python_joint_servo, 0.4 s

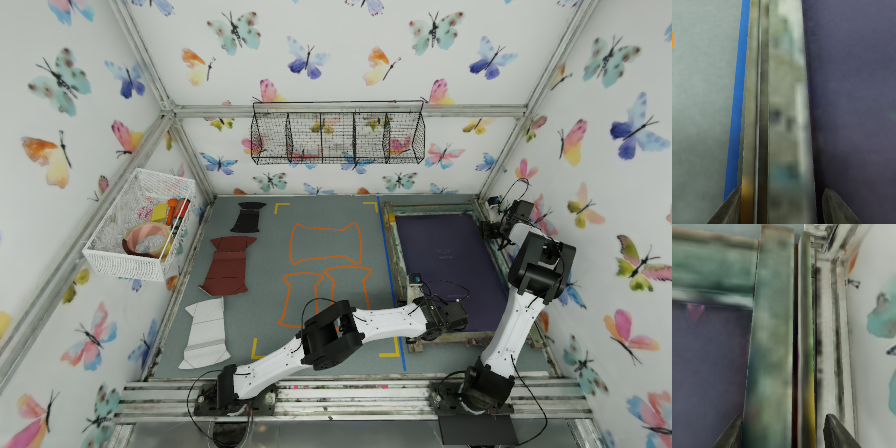R joints -26 137 100 -13 -13 -28, 551 -532 30, 67 -7 -74, 5 -99 14, 49. L joints -75 147 124 -53 -40 -71, 247 -181 32, 67 1 -74, 1 -100 0, 49. Camera -112 48 870, 63 0 -78, -1 -100 0
right.servo_j([-0.455, 2.397, 1.752, -0.228, -0.233, -0.492])
right.gripper.move(0.049)
left.servo_j([-1.301, 2.566, 2.156, -0.930, -0.701, -1.235])
left.gripper.move(0.049)

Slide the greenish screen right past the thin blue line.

right.servo_j([-0.457, 2.395, 1.758, -0.217, -0.209, -0.492])
right.gripper.move(0.048)
left.servo_j([-1.302, 2.572, 2.162, -0.949, -0.706, -1.243])
left.gripper.move(0.048)
